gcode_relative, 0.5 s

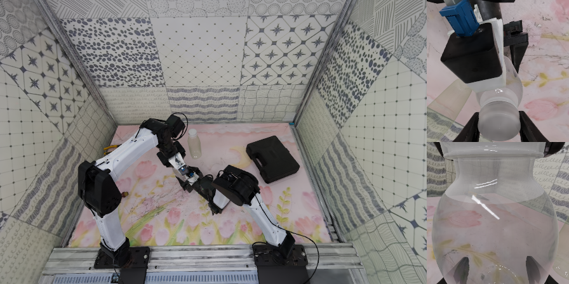R 351 97 66, 67 74 -3, 74 -66 15, 62. L 341 109 173, 12 -10 -99, -57 81 -15, 41. Camera -129 -58 879, 63 0 -77, -1 -100 -1

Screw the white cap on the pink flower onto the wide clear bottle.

T1 G91 G1 X-3.3 Y3.0 Z1.3 A0.0 B0.0 C0.0 S55.9
T2 G91 G1 X0.2 Y0.3 Z0.0 A0.0 B0.0 C0.0 S37.7
